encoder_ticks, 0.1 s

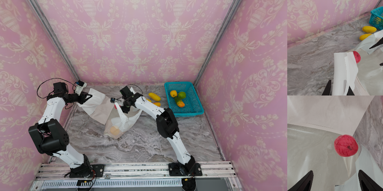R joints 43 132 118 -41 -9 -42, 410 115 114, 31 50 -81, 95 -13 28, 76. L joints 21 99 85 -42 49 39, 435 335 220, 62 -56 -55, -61 -78 12, 17. Camera -110 -45 880, 63 -1 -77, -1 -100 0
2540,3548,3392,1586,1948,1576,76,2283,3174,3016,1574,2602,2495,17

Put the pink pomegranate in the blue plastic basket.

2522,3560,3323,1743,1929,1523,81,2283,3174,3016,1574,2602,2495,12
